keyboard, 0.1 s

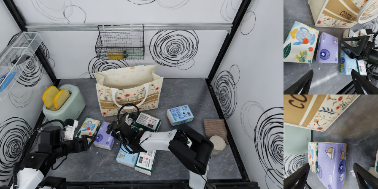R -132 796 411, -52 63 58, 69 71 -16, 93. L -257 736 331, 53 62 58, 82 -55 -16, 86. Camera 879, 0 77 64, 100 -1 0

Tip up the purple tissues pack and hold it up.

R> a5 r8 w2 L> a5 f4 w1 k1 l2 x1
